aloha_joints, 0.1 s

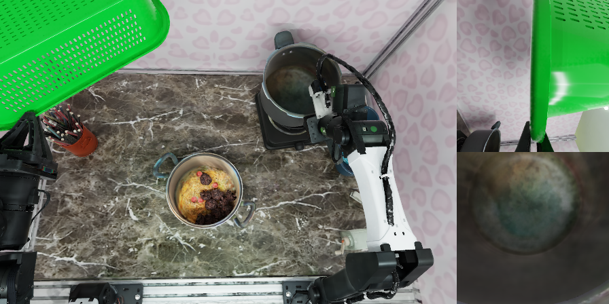R joints 2 106 103 -57 -1 -14, 466 -280 213, 49 4 -87, 26 -96 11, 49. L joints 0 56 73 -12 3 -89, 342 302 482, 100 -4 7, -7 0 100, 8. Camera 150 0 920, 31 -5 -95, -1 -100 5
[0.002, 0.985, 1.268, -0.202, 0.054, -1.561, 0.08, 0.040, 1.842, 1.803, -0.990, -0.021, -0.241, 0.52]

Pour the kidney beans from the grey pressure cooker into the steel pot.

[0.002, 0.985, 1.268, -0.202, 0.054, -1.561, 0.00, 0.029, 1.932, 1.854, -1.072, 0.031, -0.202, 0.07]
